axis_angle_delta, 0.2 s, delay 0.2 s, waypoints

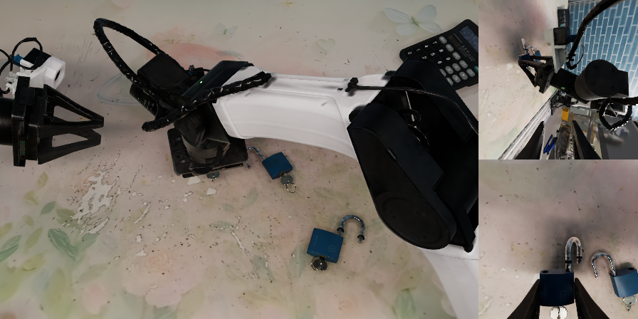R 334 50 42, 37 5 -93, 22 -98 3, 37. L 282 189 183, 11 -94 -31, 4 -31 95, 31. Camera -117 -12 716, 56 2 -83, 2 -100 -1

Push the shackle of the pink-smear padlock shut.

right position: -1.1 -2.0 4.7; rotation: 0.32 -0.28 0.90 23.4; gripper: 0.0
left position: 0.0 0.0 0.0; rotation: -0.25 -0.94 -0.23 0.3; gripper: 3.1
